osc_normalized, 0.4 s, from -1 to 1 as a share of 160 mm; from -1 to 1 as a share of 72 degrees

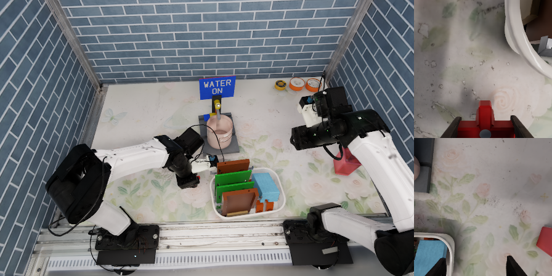R 236 -265 213, 45 8 -89, 17 -98 0, 59. L 188 95 50, 6 -23 -97, -98 -22 -1, 51. Camera -179 35 836, 57 0 -82, -3 -100 -2

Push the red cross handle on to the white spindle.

[0.000, 0.000, 0.000, 0.000, 0.000, 0.000, -0.28, 0.496, -0.038, 0.446, 0.008, -0.259, -0.041, 0.79]
